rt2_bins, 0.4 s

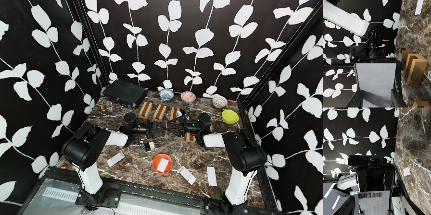R 336 -12 166, -1 100 -1, -3 -1 -100, 61. L 301 15 171, 0 -100 -1, -1 1 -100, 40. Camera -61 19 797, 64 2 -77, 7 -100 3

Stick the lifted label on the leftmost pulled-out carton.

0 128 128 128 128 128 128 87 129 128 129 128 127 128 177
